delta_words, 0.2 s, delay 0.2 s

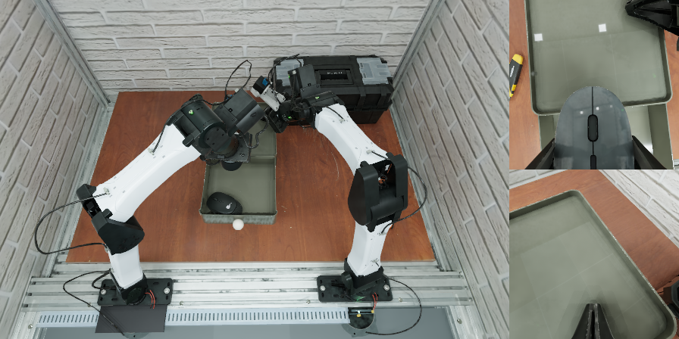R 15 686 590, -65 65 39, 51 -1 86, 0. L -66 624 429, 7 89 46, 99 -2 -11, 61. Camera 908, -1 86 51, 100 2 0

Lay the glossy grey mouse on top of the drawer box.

R right 2 down 12 near 2 tipnear 2 tipright 1 L left 22 down 13 away 87 tipnear 1 cw 18 tipleft 2 close 4
